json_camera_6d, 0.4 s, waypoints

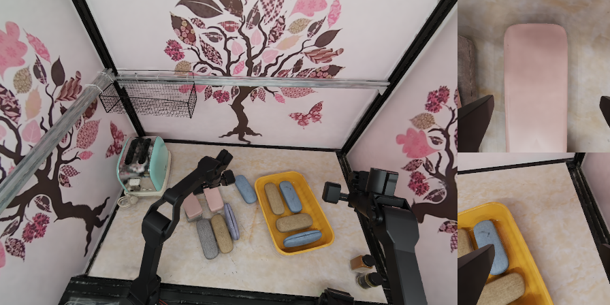R 397 132 678, 16 -7 98, 97 18 -15, 86. L -73 158 922, -9 42 90, 94 -26 21, 86. Camera 885, 0 -64 -77
{"right": {"position": [0.397, 0.132, 0.678], "rotation": [0.163, -0.982, -0.100, 0.974, 0.176, -0.145], "gripper": 0.086}, "left": {"position": [-0.073, 0.158, 0.922], "rotation": [-0.323, -0.869, 0.376, 0.942, -0.258, 0.213], "gripper": 0.086}}

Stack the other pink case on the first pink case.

{"right": {"position": [0.397, 0.132, 0.678], "rotation": [0.162, -0.982, -0.100, 0.974, 0.176, -0.144], "gripper": 0.086}, "left": {"position": [-0.079, 0.198, 0.963], "rotation": [-0.331, -0.866, 0.374, 0.939, -0.265, 0.218], "gripper": 0.086}}
